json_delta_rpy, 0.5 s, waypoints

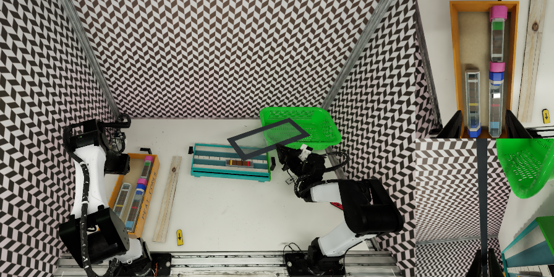R 413 -231 167, 91 40 -11, -11 -2 -99, 5. L 274 391 215, 26 -2 -97, -7 -100 0, 44. Camera -129 80 883, 63 -1 -77, -1 -100 1

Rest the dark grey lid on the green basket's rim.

{"right": {"position": {"x": 29.6, "y": -80.2, "z": 0.0}, "rotation": {"roll": 1.0, "pitch": -6.2, "yaw": -14.7}, "grip": 0.00}, "left": {"position": {"x": 0.7, "y": 0.6, "z": -0.8}, "rotation": {"roll": -0.1, "pitch": 0.0, "yaw": 0.1}}}
